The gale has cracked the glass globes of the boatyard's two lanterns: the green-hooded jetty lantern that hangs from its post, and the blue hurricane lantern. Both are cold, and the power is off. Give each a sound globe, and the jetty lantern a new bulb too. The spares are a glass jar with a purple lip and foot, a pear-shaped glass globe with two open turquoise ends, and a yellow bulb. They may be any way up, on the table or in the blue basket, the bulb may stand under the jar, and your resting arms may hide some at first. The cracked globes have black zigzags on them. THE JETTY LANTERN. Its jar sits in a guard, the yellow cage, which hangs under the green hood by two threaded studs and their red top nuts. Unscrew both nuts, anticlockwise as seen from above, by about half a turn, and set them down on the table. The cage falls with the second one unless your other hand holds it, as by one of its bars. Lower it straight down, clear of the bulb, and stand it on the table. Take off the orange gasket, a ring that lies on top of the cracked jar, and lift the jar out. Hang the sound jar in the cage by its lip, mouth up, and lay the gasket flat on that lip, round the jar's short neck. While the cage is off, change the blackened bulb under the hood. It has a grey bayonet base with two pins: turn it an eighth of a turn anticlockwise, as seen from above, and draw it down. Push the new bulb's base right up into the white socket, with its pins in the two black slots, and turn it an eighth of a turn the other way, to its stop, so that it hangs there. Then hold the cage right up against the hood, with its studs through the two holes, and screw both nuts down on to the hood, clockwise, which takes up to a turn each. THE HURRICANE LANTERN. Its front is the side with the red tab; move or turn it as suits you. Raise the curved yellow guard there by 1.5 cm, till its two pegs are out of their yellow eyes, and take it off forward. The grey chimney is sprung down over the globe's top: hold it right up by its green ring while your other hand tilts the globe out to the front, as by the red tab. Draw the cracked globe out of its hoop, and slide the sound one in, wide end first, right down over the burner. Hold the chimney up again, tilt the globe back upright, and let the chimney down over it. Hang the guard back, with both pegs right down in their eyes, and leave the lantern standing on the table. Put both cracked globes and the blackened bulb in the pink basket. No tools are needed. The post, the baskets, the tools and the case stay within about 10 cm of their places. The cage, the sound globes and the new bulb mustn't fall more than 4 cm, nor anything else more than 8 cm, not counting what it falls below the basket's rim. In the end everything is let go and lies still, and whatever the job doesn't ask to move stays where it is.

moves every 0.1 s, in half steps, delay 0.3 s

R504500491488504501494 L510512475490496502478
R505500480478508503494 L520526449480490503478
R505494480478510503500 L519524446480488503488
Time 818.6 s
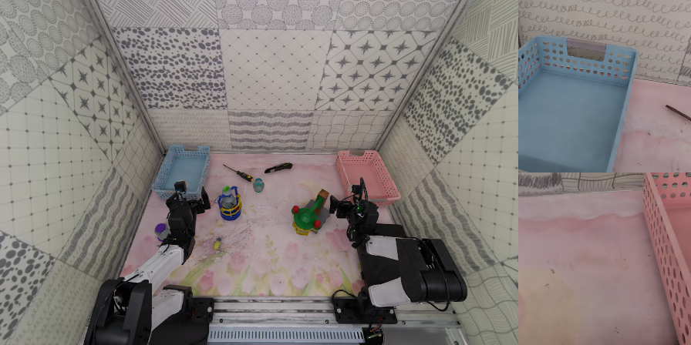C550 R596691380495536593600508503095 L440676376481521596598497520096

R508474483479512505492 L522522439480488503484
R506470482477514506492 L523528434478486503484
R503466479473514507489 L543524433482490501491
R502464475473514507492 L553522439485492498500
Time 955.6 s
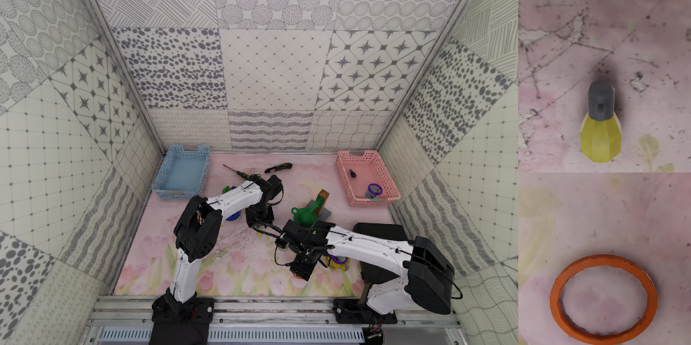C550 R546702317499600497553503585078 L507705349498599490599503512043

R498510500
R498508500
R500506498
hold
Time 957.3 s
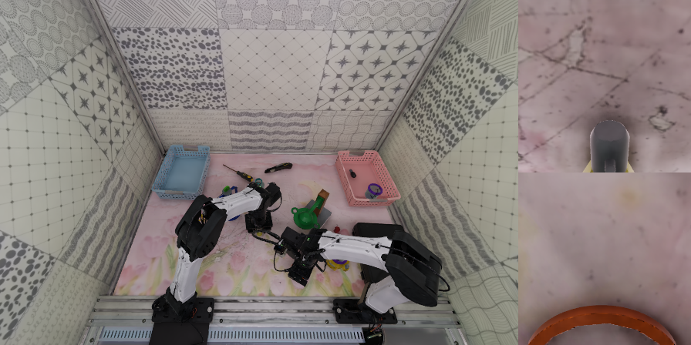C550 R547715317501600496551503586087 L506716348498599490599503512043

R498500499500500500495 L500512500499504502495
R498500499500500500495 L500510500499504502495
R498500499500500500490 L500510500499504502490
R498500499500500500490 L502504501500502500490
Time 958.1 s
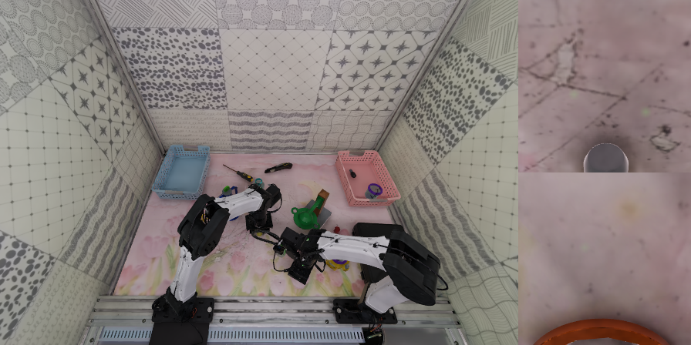C550 R546715317500600497551503586072 L506718348498599490599503510028

R500500500500500500490 L500498500500500500490
R500500500500502500495 L500498500500500500495
R500500500500502500495 L500498500500500500495
R500500500500500500495 L500498500500500500495
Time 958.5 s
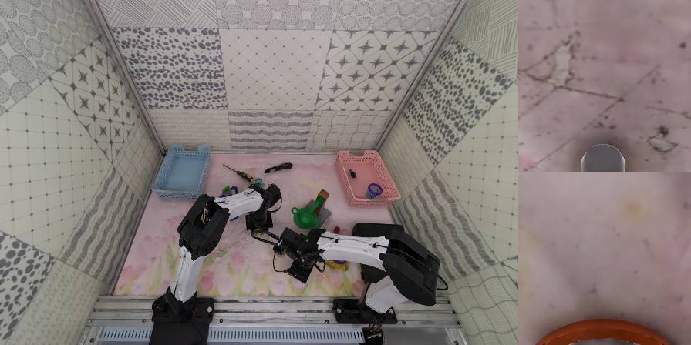C550 R546715317500600497551503586066 L507718348498599490599503510022

R500500500500500500505 L500498500500500500505
hold
hold
R504466499500504500500 L507472513514502498500
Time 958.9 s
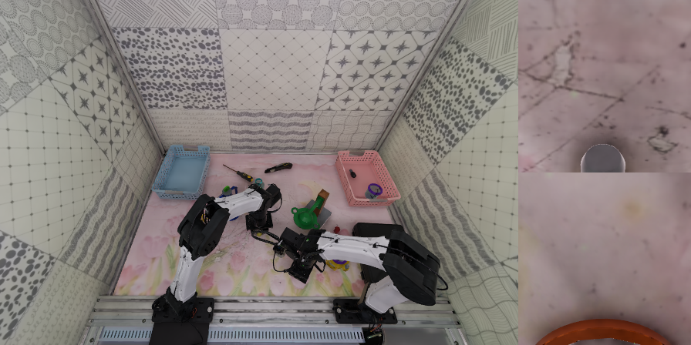C550 R546715317500600497551503586066 L507718348498599490599503510022

R510434498500508500500 L514448523528502497500
R523410492500518500500 L520444524538504494500
R531394490500526502500 L522444521543504491500
R543398483500534498500 L519454516543502491500
R539430484497526495500 L512472514532500494500
R548434479496528493500 L512478515532498494500
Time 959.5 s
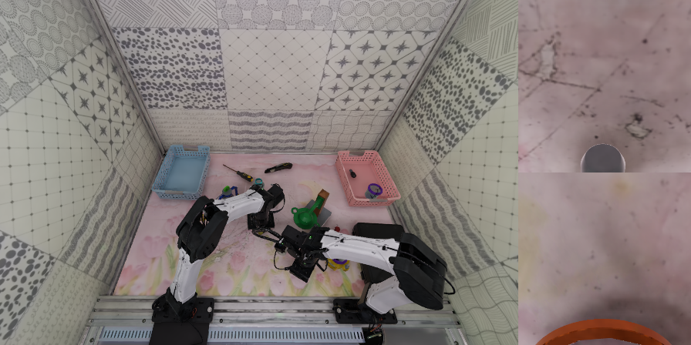C550 R547706317498600498556503583066 L509714349499600502600501506022

R555432480494532491500 L515478519535500491500
R561416478496536493500 L518472514539500490500
R548428486499530496500 L519468516534500489500
R554430492500534498500 L525466518542500485500
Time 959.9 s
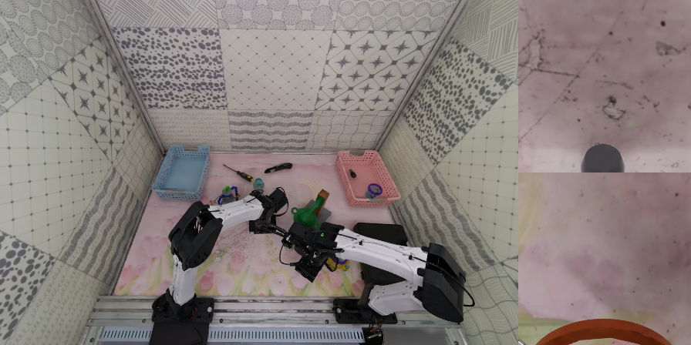C550 R553697314501600496566502575066 L510713349498599514600501503022

R562430501500542498500 L525466518548500486500
R550440504500536500500 L520468515540500488500
R556452517503536503500 L528462520546500484500
R567468528502538501500 L529460526549500483500
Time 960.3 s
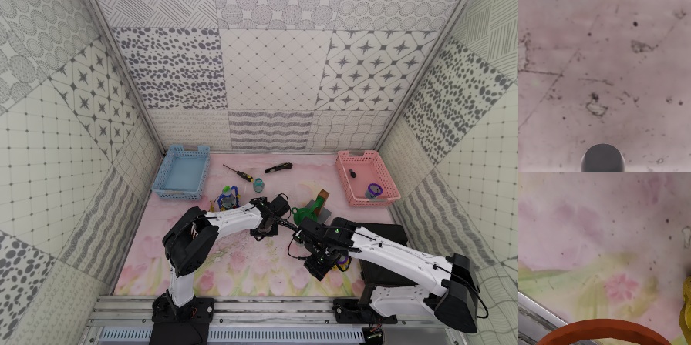C550 R560687313501600495578502563066 L511713348501596528600499499022

R561476530502534501500 L522462521544500485500
R558488535505528503500 L526460520544500485500
R556498543507522504500 L524456523543500483500
R563506554507526504500 L523458519546500484500
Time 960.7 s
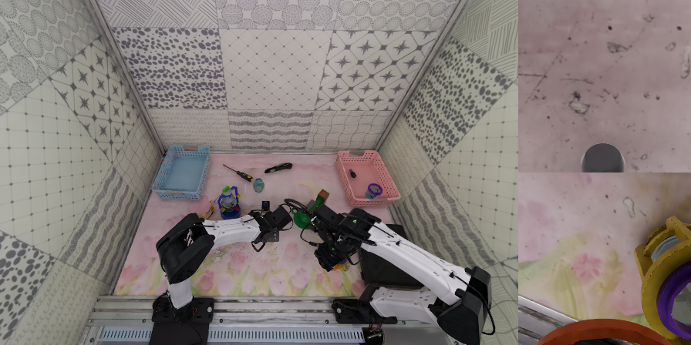C550 R569683318500600496590502543066 L514713347504590543600498494022

R545506540507516504500 L521458519537500484500
R528518520503504503500 L525456518543502483500
R517530502498498500500 L529452515551502483500
R512526497 L533450508558504483500
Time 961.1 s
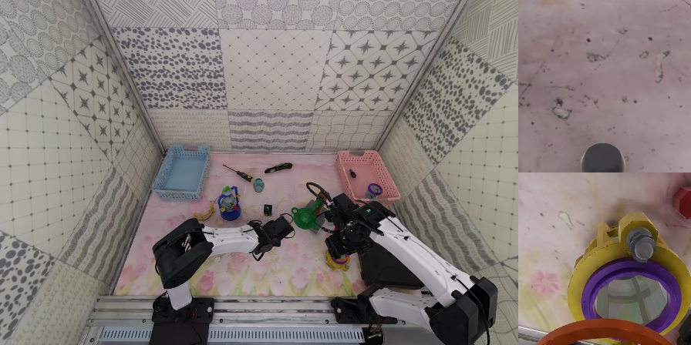C550 R579683325498600498596502527066 L516712347508582556600497491022

R508512500 L541444508561506480500
R503500505 L542438512562504478500
R503498503 L542438512562504476500
L543442508560502476500
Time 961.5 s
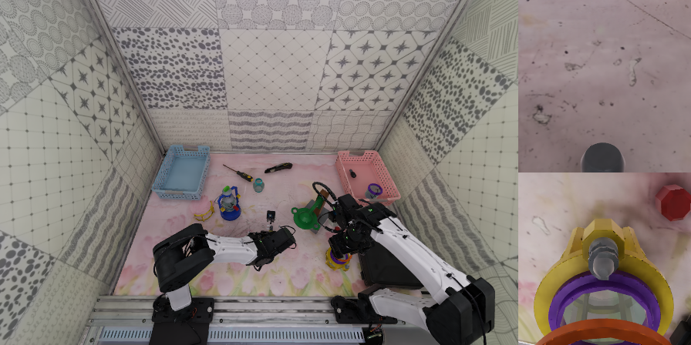C550 R580687324499600496596502528066 L519712346513569571599497484022

L542450504557502479500
L545450499553502480500
L547444496551500481500
L553438491548500479500
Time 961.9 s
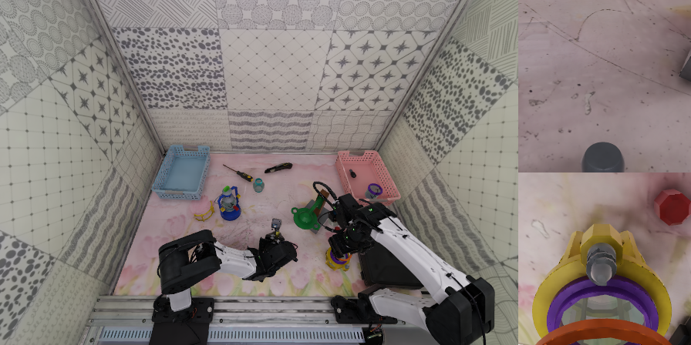C550 R581687325499600497596502528066 L526709345522549585597497477022

L550440487542500479500
L545442489536500480500
L532442496526498479500
L529448499522498482500
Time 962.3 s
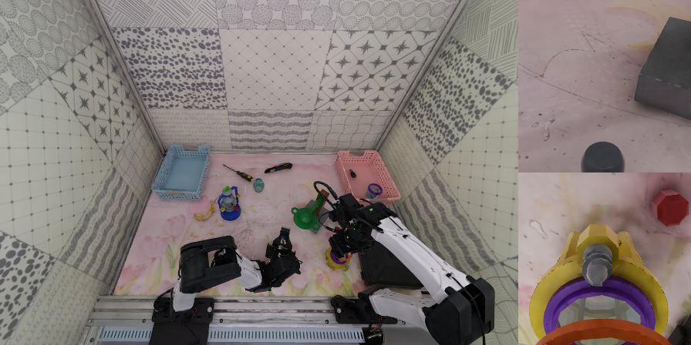C550 R581687325499600497596502529066 L533707343527530591596502471022

L526458497519498485500
L528470495515500488500
L523476492512502491500
L521472495512502491500
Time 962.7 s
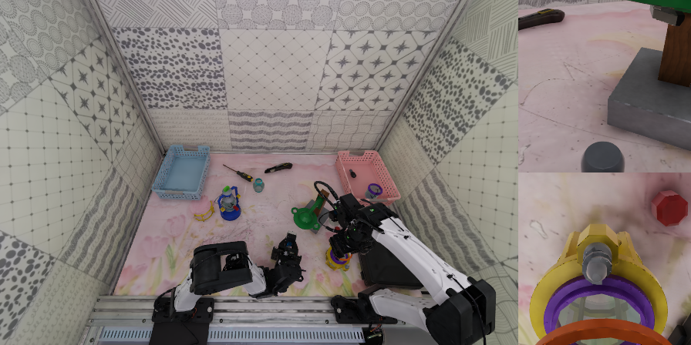C550 R581687325499600498596502529066 L538703342529519594595502470022

L521474495512502491500
L521478495510502491500
L519480493510502491500
L514478497508500490500
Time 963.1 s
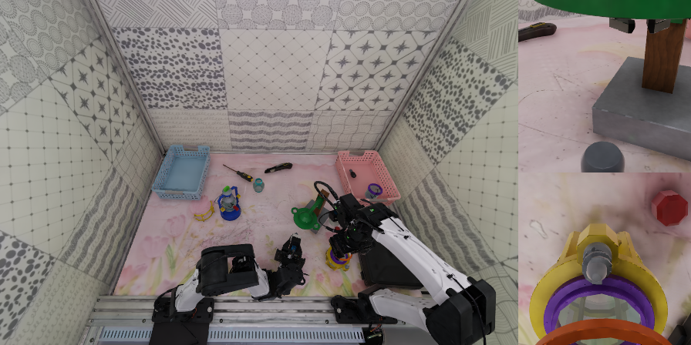C550 R581687325499600498596502529066 L541702340530515594595505468022

L508478500505500488500
L504478501503500487500
L504480501503500487500
L504480501503498489500
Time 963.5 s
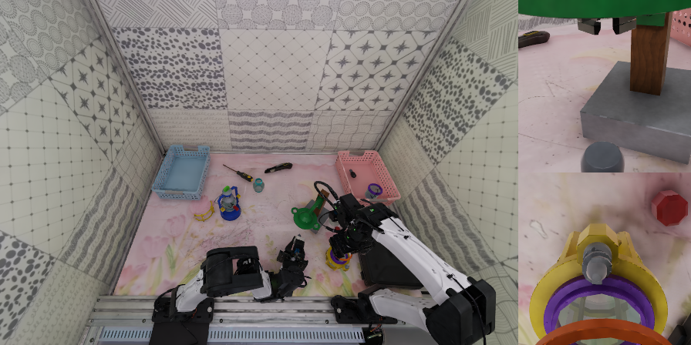C550 R581687325499600498596502529066 L543702340532513594594507467023

L504480501503498489500
L504484501501500489500
L502490501502500491500
L502496500
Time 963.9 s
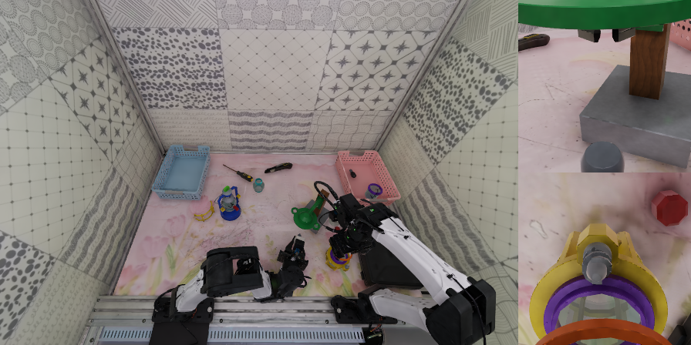C550 R581687325499600498596502529066 L543701340531512594595505468023

hold
hold
hold
hold
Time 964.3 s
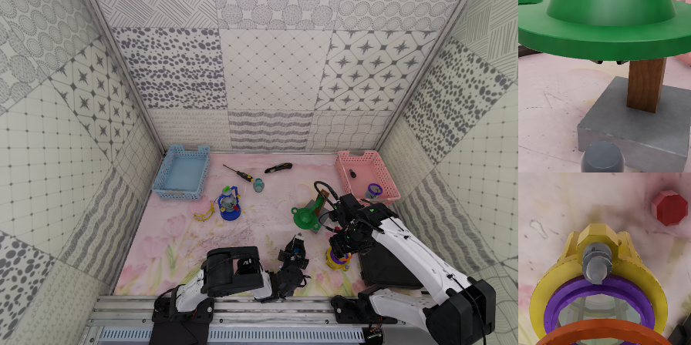C550 R581687325499600498596502529066 L544699340532510594595501468023

R493508504502506501500 L511506518499504502500
R487516507505512503500 L522510536500506500500
R487522507505510503500 L525516549499506502500
R490520509507508502500 L520520553499504504500
R490516509507504502500 L513518542498502507500
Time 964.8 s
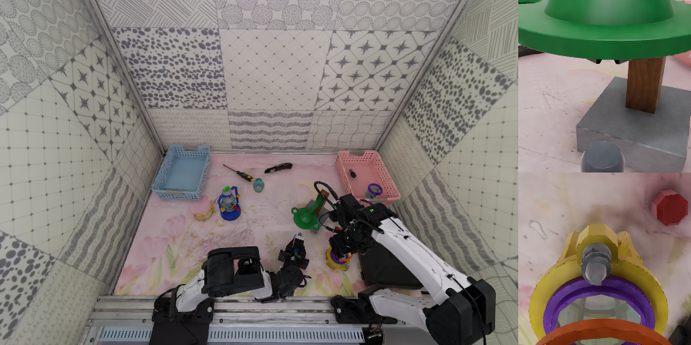C550 R581688325499600498596502526066 L545700341532509594595501467023

R491516506 L513510528498504507500
R493518506502500501500 L511506520498504507500
R493514506 L506506515498504507500
R493512506 L504504516498502507500
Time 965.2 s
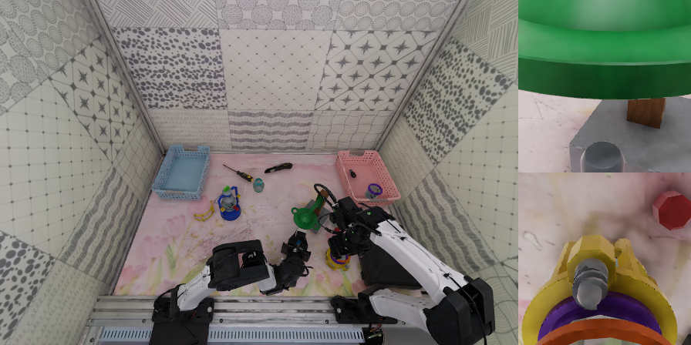C550 R581691325498600499597502523066 L548701348532509594595501468023

R493512506 L503502518500502506500
R494514501 L503496520
R496514499498498499500 L501492520500500502500
R495512497 L501492518
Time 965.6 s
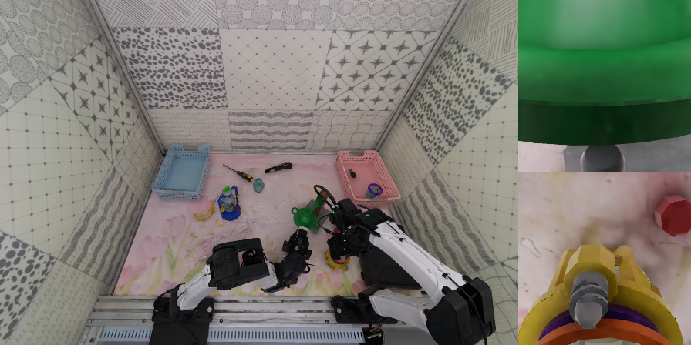C550 R581693325498600499597502522066 L549701349533510594594502467023

R496508499 L500494515
R496506499 L501496512
R496504501 L501498510
R496506501 L500498508
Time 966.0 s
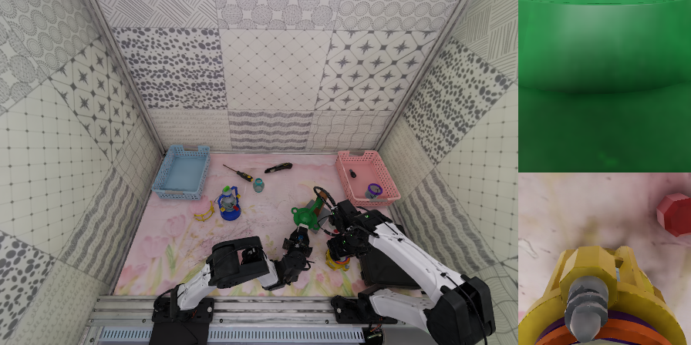C550 R581695324498600499597502522066 L549700351532509594595501467023

R496506501 L498498509
R496504501 L498498509
R496504501 L498498507
R496502501 L499496504
L502492500
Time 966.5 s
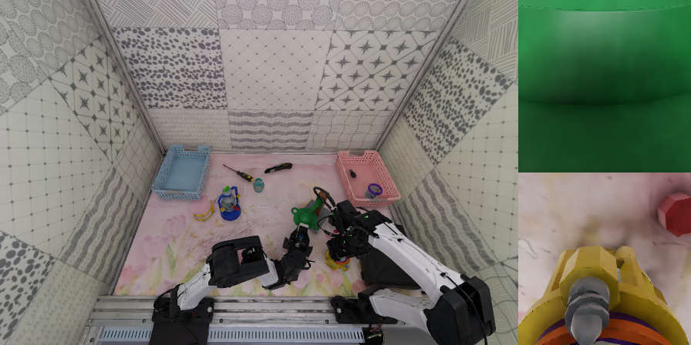C550 R581695324498600499597502523066 L549700352532510594594502467023

L502492500
L500490500
L500488500
L500490500
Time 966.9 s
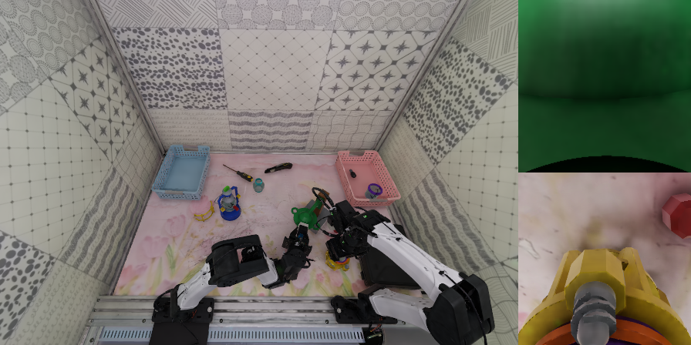C550 R580695324498600498597502523066 L549701352533511594594504467023

L500490500
L500494500
L500496500
hold
